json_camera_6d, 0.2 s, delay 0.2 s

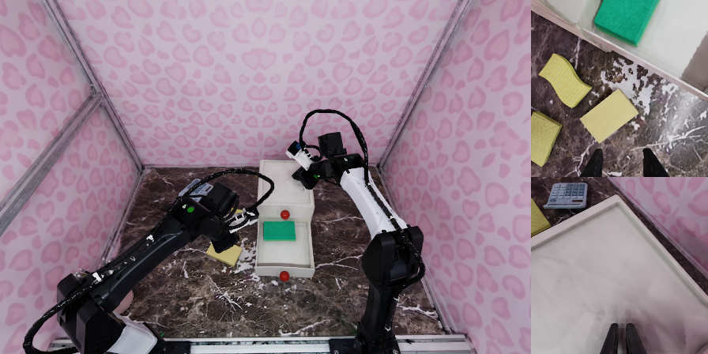R 106 -5 869, -55 12 83, 60 -63 49, 8. L -104 181 762, 24 40 88, 45 76 -47, 32. Camera 896, 0 -65 -76
{"right": {"position": [0.106, -0.005, 0.869], "rotation": [-0.575, -0.770, -0.276, 0.603, -0.627, 0.493], "gripper": 0.008}, "left": {"position": [-0.104, 0.181, 0.762], "rotation": [0.861, -0.508, 0.001, 0.450, 0.762, -0.466], "gripper": 0.032}}

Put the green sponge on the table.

{"right": {"position": [0.113, 0.015, 0.886], "rotation": [-0.593, -0.784, -0.184, 0.623, -0.592, 0.511], "gripper": 0.007}, "left": {"position": [-0.047, 0.170, 0.761], "rotation": [0.889, -0.448, -0.093, 0.379, 0.835, -0.399], "gripper": 0.031}}
